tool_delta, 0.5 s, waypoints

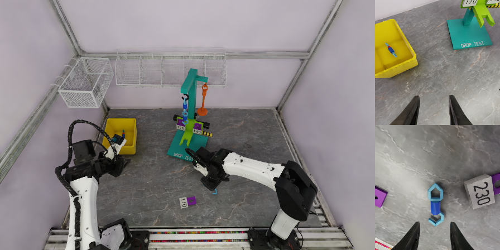R 114 818 319, -3 100 4, 71 -1 71, 39. L -263 675 366, 31 71 63, 90 0 -44, 40. Camera 877, 1 77 63, 100 -1 0

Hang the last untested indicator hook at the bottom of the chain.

R501499544499499500501 L501500499500500500501
